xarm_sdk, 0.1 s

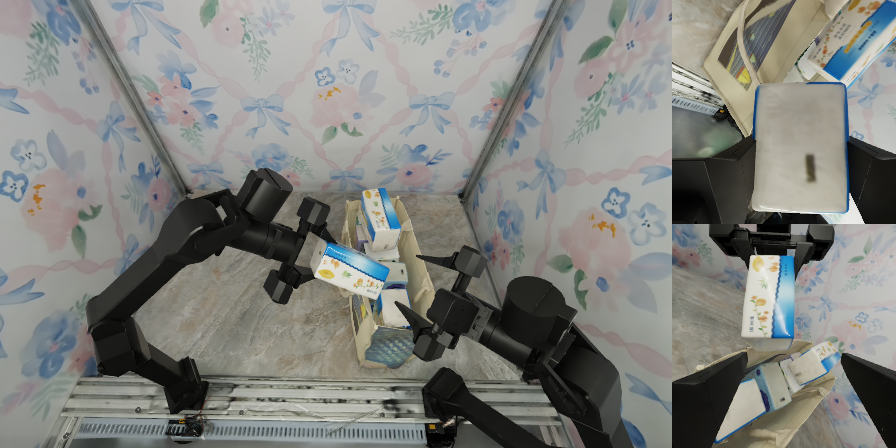R 123 -182 409, 67 68 -30, 67 -38 63, 86. L 174 -32 393, 14 -74 -65, 69 -40 60, 51. Camera -126 -51 867, 63 1 -77, 3 -100 1
right.set_servo_cartesian([123.5, -181.9, 409.1, 115.4, -45.4, 117.0])
right.set_gripper_position(850)
left.set_servo_cartesian([174.4, -31.8, 393.5, 137.4, 27.3, 37.3])
left.set_gripper_position(502)

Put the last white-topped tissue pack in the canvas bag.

right.set_servo_cartesian([123.5, -181.9, 409.2, 115.4, -45.3, 117.0])
right.set_gripper_position(846)
left.set_servo_cartesian([179.1, -46.7, 395.8, 136.4, 28.4, 37.0])
left.set_gripper_position(94)
